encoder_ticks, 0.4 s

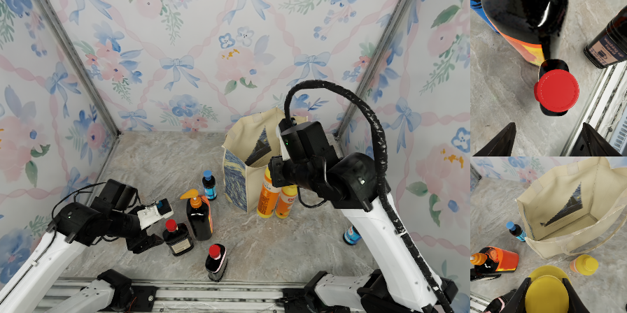R joints 39 74 108 -79 13 20, 249 -158 384, 67 25 -70, 26 -96 -9, 30. L joints -22 50 56 -72 18 36, 149 186 184, 22 -43 -87, -89 -46 0, 69. Camera -112 -52 856, 64 1 -77, 1 -100 0
2488,2890,3276,1151,2195,2274,30,1798,2620,2687,1227,2257,2457,69

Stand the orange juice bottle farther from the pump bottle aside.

2343,2836,3188,1075,2227,2247,0,1798,2620,2687,1227,2257,2457,69
